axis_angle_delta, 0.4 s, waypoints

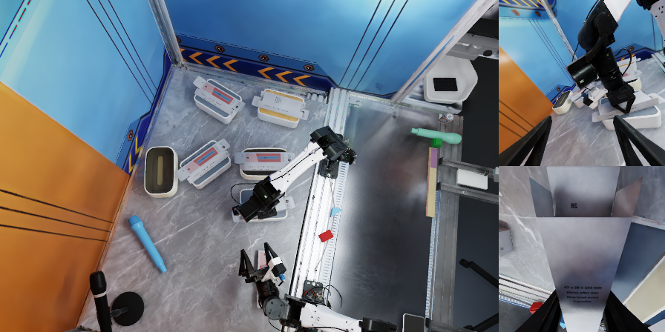R 236 -15 82, -3 4 -100, 43 -90 -5, 48. L 240 147 228, 47 -88 2, -77 -42 -48, 86. Camera 250 190 1299, 6 -28 -96, -98 -20 0

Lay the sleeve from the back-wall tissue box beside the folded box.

right position: -0.2 -0.1 3.2; rotation: -0.84 0.54 -0.11 0.9; gripper: 3.7
left position: -0.5 -1.4 0.2; rotation: 0.23 -0.54 -0.81 11.0; gripper: 7.6
